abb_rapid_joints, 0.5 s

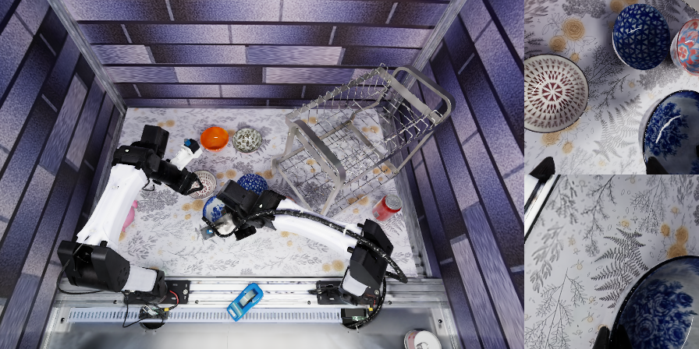R joints 62 98 82 -47 -12 -54, 167 77 144, 1 48 -88, 88 41 24, 6. L joints -9 86 81 -71 26 22, 293 188 192, 16 -46 -87, -59 -76 29, 65. Camera -86 -17 980, 46 -1 -89, 0 -100 1
T_ROB_R: MoveAbsJ [62.3,98.1,81.8,-47.0,-12.3,-54.3], vmax, fine, tool0;
T_ROB_R: g_MoveTo 6.1;
T_ROB_L: MoveAbsJ [-8.9,85.9,81.2,-71.1,26.2,22.4], vmax, fine, tool0;
T_ROB_L: g_MoveTo 65.5;

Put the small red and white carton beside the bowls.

T_ROB_R: MoveAbsJ [59.9,87.0,74.3,-48.7,-6.1,-45.2], vmax, fine, tool0;
T_ROB_R: g_MoveTo 0.0;
T_ROB_L: MoveAbsJ [3.1,90.8,80.3,-69.7,19.3,26.1], vmax, fine, tool0;
T_ROB_L: g_MoveTo 65.9;
